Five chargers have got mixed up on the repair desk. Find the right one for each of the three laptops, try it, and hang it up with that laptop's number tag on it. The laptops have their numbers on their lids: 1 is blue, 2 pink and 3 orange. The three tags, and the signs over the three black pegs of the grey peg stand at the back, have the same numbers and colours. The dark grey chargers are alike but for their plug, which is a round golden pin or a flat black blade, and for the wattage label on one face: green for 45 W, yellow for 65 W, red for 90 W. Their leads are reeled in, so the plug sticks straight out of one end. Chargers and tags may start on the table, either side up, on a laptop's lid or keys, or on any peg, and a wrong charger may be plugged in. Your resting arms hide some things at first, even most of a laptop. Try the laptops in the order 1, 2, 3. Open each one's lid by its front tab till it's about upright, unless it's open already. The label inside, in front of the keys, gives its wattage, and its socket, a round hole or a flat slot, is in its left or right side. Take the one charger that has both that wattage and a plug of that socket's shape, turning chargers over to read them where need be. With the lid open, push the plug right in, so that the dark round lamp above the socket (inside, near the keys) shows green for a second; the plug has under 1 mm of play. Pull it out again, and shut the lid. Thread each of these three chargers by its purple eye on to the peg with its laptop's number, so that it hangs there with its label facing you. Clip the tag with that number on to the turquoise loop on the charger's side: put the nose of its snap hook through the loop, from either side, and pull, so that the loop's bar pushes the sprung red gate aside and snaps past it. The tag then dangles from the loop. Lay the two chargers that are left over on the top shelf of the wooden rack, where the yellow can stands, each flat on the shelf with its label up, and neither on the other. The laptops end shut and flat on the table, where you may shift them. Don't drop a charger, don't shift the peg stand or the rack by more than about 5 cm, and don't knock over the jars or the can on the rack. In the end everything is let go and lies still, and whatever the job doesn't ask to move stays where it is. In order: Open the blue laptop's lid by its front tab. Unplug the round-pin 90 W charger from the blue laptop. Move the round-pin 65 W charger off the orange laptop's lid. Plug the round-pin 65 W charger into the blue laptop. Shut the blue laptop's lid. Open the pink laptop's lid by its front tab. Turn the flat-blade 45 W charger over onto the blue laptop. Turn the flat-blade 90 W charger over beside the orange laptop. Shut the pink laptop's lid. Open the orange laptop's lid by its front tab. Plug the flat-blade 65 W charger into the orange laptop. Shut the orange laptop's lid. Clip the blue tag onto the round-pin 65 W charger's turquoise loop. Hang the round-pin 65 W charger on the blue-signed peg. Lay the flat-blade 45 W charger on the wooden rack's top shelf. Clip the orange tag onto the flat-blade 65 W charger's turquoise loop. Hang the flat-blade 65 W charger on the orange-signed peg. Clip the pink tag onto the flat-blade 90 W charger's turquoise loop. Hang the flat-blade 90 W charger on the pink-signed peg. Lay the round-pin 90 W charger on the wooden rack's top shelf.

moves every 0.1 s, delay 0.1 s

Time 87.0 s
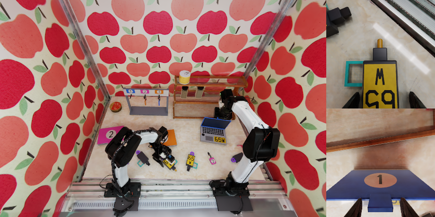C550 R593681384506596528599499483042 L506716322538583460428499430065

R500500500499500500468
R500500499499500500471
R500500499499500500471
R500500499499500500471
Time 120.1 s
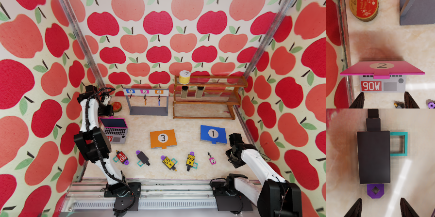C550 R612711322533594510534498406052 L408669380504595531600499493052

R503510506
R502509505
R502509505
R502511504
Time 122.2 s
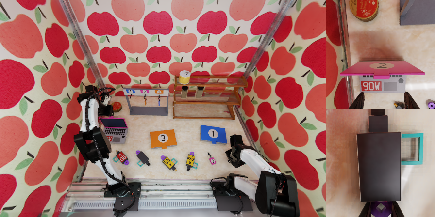C550 R614717324532594512536500407026 L408669380504595531600499493052

R500500499499500500475
R500499499500500500475
R500499499
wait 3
R500490500 L507500499502497498518
R500481500 L513500499504496496518
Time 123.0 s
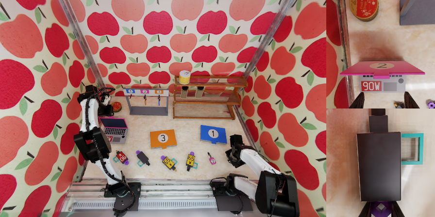C550 R614717324532594512536499407026 L408669380504595531600499493056

R494467503502499501490 L523500496508492491510
R490457509504498503490 L530495493512490487500
R490463510505498503490 L528488495513492489500
R479472509506497507490 L528484499514492488500
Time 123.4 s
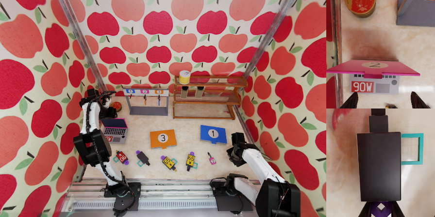C550 R612708324530595513537502407026 L412673377508593535600491501070

R468480508507495511490 L528487501514491487500
R467482510508495511490 L527493498511492487500
R465479515511496513490 L529493497511493486500
R462478518512496515490 L530491499512493485500
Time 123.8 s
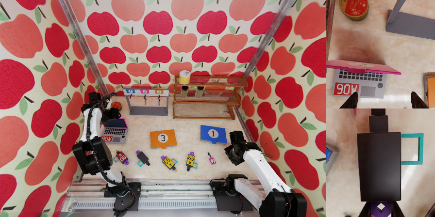C550 R604703325520596519541509409026 L419671376515588545598480508070

R465479518512496514490 L528491498511494486500
R462477519513496515490 L529490498511494485500
R460476520514496516490 L530490498512495484500
R463476520513496514490 L528491498510496485500
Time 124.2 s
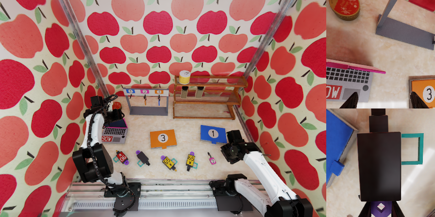C550 R592699327504596528544524413026 L427671375523580555593464513070

R461474522515496515490 L529490497510496484500
R458472525516496517490 L530489498510497483500
R461473525516496516490 L528491497509497485500
R459470527517496517490 L529491497509498484500
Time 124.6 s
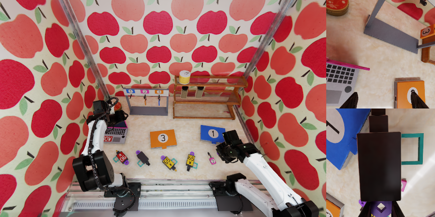C550 R582696329490593535544536418026 L434671373532572561586450514070

R456468528518496518490 L530490497509499483500
R458468527518495517490 L527491496508499484500
R456466527519495518490 L528490496507500484500
R454465528519495519490 L530489496507501483500
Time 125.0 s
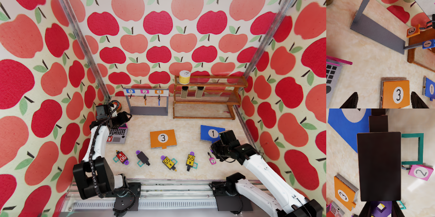C550 R573693332478588541543547423026 L440671372539565565578439514070

R457467526518495518490 L528491495507502484500
R455467526518495519490 L529491494506502483500
R453467526518495520490 L529490494506503482500
R456470523517495518490 L528490494506503484500
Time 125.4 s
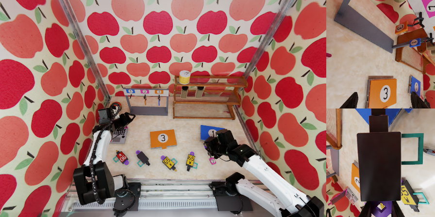C550 R560686337462578550538563432026 L449671370550555567566426512070

R454467523517495519490 L529490493505504484500
R452464524518494520490 L530489493505505483500
R456465523518494519490 L527490493505505485500
R454463523519494521490 L528490492504507484500
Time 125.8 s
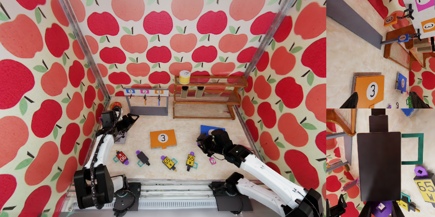C550 R550684339452570553534571438026 L455671369558546567556417509070

R451459523520494522490 L529489492503508483500
R453459521519494521490 L528489492503507485500
R452456521520494522490 L529490491502508485500
R451453521521493524490 L530491490502509484500
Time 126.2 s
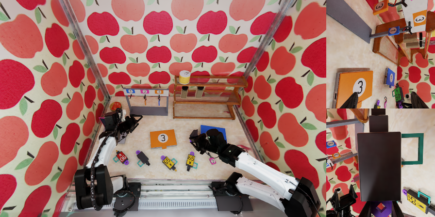C550 R539681343441558556527580446026 L462670368568537564543410507070

R455454518520493522490 L526491490502509486500
R453451518521493524490 L527492490501510486500
R451446517522493525490 L529493490500511485500
R455448515521493524490 L527496490499511487500
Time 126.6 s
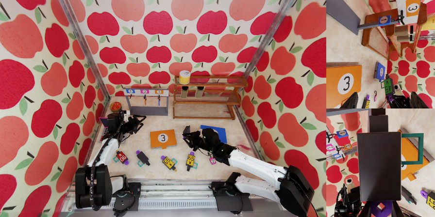C550 R527677348430543558517588455026 L471668366578526557529404504070

R460449512520494523490 L529496488497513486500
R464446511520494522490 L532494487497515485500
R472450508518495519490 L536494485496518484500
R481454505515496515490 L537496483494519484500
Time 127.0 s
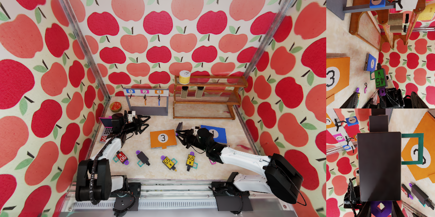C550 R519675351425532558509592462026 L478669365586519548518402506070

R487455503514497513490 L536494483493520485500
R488458502512497512490 L536492482494521486500
R489461501511497511490 L536492481493522488500
R489462501511497510490 L535490482493523489500
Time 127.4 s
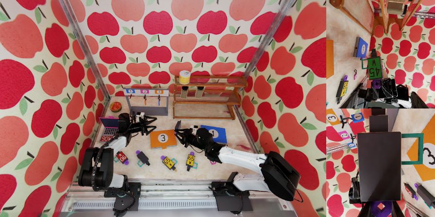C550 R517673351423527558506593465026 L489670362595509530505401514070

R490465501510498509490 L524488486497517492500
R492469502509498508490 L522486490499514494500
R496477502507499506490 L520486490500511495500
R499486501505500504490 L521489492500510496500
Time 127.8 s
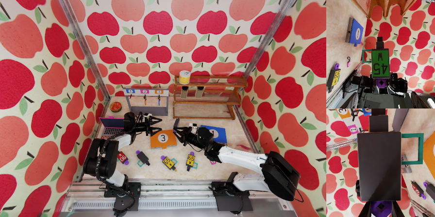C550 R515666351420518558501595470026 L497669359599503513500402521070

R500493501503500502490 L519492492500509497500
R501498501 L515493494501506498500
R501501500 L513493496502504498500
R501502500 L513494497502503498500
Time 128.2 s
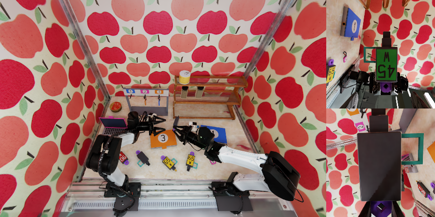C550 R514663352420514558497596474026 L502668358600501506500403524070

R501503500 L513495498
R501503500 L512495499
R501503500 L510494499
R501503500 L507495501503499499500
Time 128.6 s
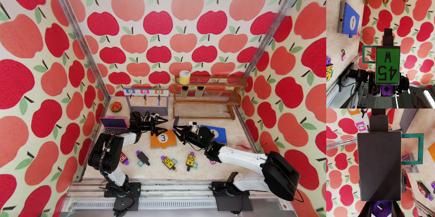C550 R514663352420513558498597474026 L505668357600500503500403524070

R501503500 L505496501
R501503500 L504496501
R501503500 L504496501
R501503500 L504496500
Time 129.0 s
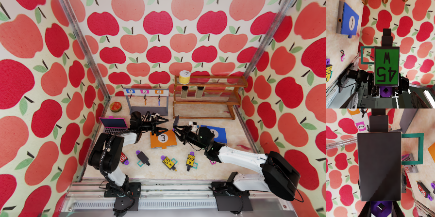C550 R514663352420513558498597474026 L506668357600500503499403524070

R501503500 L504496500
R500503499 L503497500
R500503499 L501498501
R501503499
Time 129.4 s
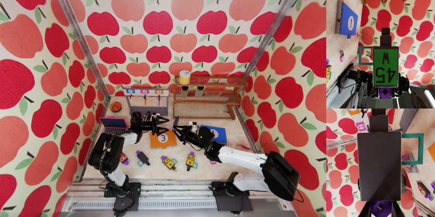C550 R514663352420513558498597474026 L507667357600500503499403522070

R501503500
R501503500
R500502499
R500502500
R500502499
R501502500
L509500501
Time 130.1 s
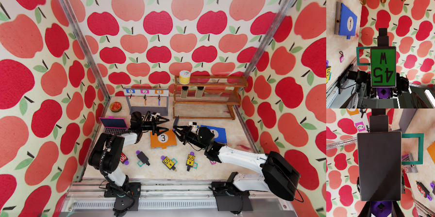C550 R514664352420514558498596474026 L507667357600499503499402522070

L516499503500501501500
L516500503
L515502503
L513505503
